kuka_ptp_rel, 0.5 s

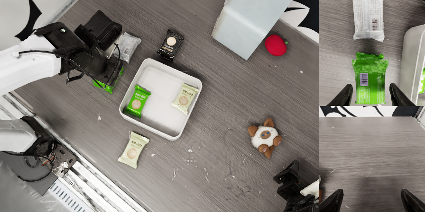R joints 1 92 21 42 4 1, 378 -308 52, 87 -5 -49, -5 -100 2, 85. L joints -6 79 51 -49 -3 -18, 268 288 75, 21 4 -98, 22 -98 1, 55. Camera 145 5 763, 19 15 -97, 62 -79 0

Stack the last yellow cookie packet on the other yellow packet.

L: PTP_REL {A1 -2.81, A2 0.19, A3 8.94, A4 -9.03, A5 -0.67, A6 -2.97}
L: GRIP(50.4)
